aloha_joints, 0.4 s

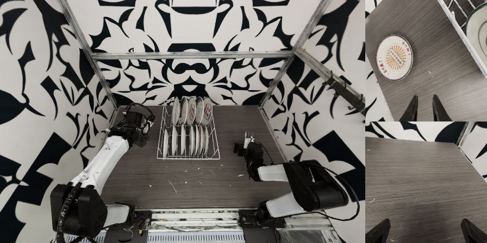R joints 6 91 19 45 17 0, 369 -317 66, 87 -21 -44, -16 -98 14, 90. L joints -6 81 65 -42 -7 29, 353 277 164, 51 5 -86, -47 -82 -33, 18. Camera -53 68 803, 63 -1 -78, -1 -100 1
[-0.111, 1.413, 1.141, -0.738, -0.128, 0.498, 0.20, 0.105, 1.585, 0.329, 0.778, 0.301, 0.002, 1.00]

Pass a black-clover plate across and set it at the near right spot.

[-0.176, 1.396, 1.392, -1.115, 0.085, 0.096, 0.19, 0.105, 1.585, 0.329, 0.778, 0.301, 0.002, 1.00]
